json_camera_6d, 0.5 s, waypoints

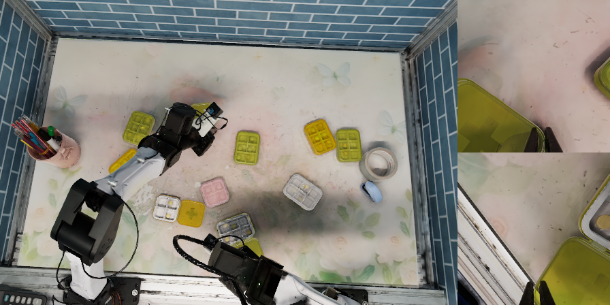R 8 303 850, -29 28 92, 61 -68 40, 5. L -50 -64 973, 54 -22 81, 64 74 -23, 7. Camera 948, 0 -23 -97
{"right": {"position": [0.008, 0.303, 0.850], "rotation": [-0.738, -0.674, -0.029, 0.610, -0.684, 0.400], "gripper": 0.005}, "left": {"position": [-0.050, -0.064, 0.973], "rotation": [0.546, -0.640, -0.541, 0.637, 0.736, -0.227], "gripper": 0.007}}

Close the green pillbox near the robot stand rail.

{"right": {"position": [-0.002, 0.298, 0.839], "rotation": [-0.629, -0.744, 0.228, 0.742, -0.487, 0.461], "gripper": 0.001}, "left": {"position": [-0.076, -0.021, 0.952], "rotation": [0.632, -0.459, -0.625, 0.404, 0.883, -0.240], "gripper": 0.000}}
